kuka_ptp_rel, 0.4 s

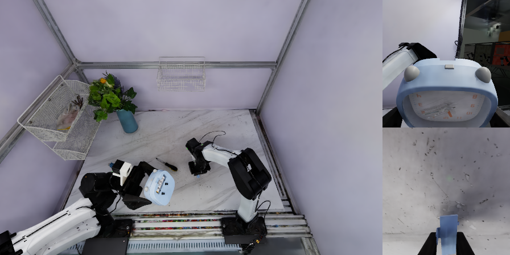R joints 35 103 63 -46 -6 20, 251 -102 35, -1 12 -99, 27 -96 -12, 19. L joints -44 43 23 53 57 -33, 63 53 368, -24 -93 29, -96 28 9, 90. Camera -119 -59 882, 63 -2 -77, -2 -100 0

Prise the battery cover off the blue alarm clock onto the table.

R: PTP_REL {A1 -0.05, A2 0.95, A3 -0.98, A4 1.98, A5 -0.06, A6 0.20}
R: GRIP(15.9)
L: GRIP(70.2)
